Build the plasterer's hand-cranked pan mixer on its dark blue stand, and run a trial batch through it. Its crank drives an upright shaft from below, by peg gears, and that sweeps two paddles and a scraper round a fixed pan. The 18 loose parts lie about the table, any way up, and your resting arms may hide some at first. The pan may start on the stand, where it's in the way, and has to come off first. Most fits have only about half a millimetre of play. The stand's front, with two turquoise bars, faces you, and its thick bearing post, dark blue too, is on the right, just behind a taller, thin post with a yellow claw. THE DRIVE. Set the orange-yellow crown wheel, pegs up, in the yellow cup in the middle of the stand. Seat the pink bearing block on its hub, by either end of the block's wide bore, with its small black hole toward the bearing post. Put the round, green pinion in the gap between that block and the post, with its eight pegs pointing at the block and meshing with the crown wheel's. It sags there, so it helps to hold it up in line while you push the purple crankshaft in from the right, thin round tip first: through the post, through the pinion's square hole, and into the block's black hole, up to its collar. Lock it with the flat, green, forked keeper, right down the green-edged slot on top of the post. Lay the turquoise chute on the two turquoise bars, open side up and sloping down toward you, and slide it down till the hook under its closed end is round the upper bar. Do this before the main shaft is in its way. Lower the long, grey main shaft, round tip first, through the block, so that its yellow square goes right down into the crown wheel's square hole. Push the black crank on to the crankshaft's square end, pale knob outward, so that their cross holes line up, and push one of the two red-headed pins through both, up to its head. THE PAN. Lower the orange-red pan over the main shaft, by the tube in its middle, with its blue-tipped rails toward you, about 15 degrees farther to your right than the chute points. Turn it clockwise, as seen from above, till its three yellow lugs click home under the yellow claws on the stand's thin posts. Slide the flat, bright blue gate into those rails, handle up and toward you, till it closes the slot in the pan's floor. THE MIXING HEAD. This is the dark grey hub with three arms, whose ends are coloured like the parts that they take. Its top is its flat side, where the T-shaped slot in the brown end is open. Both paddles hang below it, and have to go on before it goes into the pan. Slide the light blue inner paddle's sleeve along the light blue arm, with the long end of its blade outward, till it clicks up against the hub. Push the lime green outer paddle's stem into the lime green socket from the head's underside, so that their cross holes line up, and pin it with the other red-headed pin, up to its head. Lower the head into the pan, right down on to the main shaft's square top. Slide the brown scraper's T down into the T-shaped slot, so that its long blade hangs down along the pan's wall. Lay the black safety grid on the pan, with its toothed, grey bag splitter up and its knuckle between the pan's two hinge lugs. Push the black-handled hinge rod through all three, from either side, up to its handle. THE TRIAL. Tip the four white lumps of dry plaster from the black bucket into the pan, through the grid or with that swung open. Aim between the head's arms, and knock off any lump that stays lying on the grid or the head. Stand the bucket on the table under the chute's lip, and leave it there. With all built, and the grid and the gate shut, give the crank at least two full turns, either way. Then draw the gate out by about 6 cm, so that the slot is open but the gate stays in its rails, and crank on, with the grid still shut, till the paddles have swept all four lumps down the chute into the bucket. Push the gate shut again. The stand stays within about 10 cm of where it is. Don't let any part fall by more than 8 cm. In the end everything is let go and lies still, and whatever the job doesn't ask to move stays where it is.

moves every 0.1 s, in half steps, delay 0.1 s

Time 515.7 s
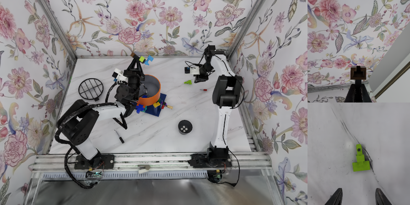C560 R572714419473595515502485599045 L483642396509460591465413465007

R500504500
hold
hold
R489508508499486496506
R479516513499472494506
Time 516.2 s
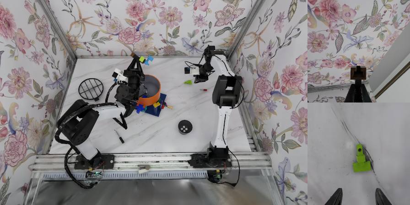C560 R572715419473595515502485599046 L483642396509460591465413465007

R478526513499474494500
R476532503497478494500
R477532495496486497500
R482532498497492496500
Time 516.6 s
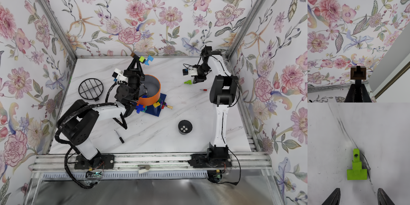C560 R570720422473596512492485599050 L483642396509460591465413465007

R486530502
R488530504
R490526499
R492520497
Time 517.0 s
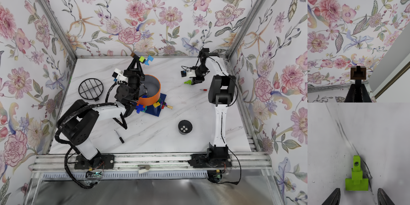C560 R568724423474596512489485598050 L483642396509460591465413465007

R493512495
R495508495
R495506493
R495504495
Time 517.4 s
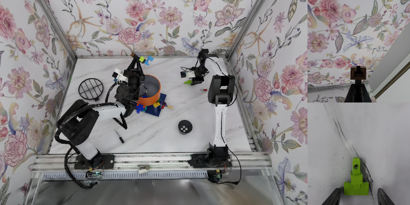C560 R568725423474596512489485598050 L483642396509460591465413465007

R496502497
hold
hold
hold
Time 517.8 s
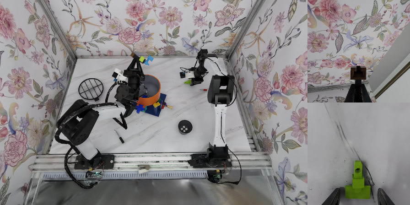C560 R567726422474596511488485598050 L483642396509460591465413465007

hold
R500500498500500500460
R502500498500500500460
R502500500500500500469
R502498500500500502470
